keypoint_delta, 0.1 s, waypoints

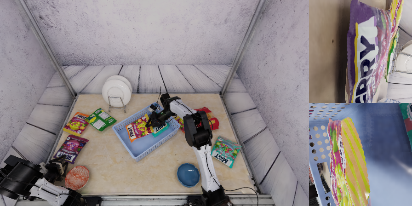R -42 807 533, -77 59 -22, 58 80 15, 15. L -503 864 344, 13 39 91, 3 -92 39, 45. Camera 893, -1 75 66, 100 1 0

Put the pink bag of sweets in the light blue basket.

R492527496507512507491488502 L497502523493503502495509496
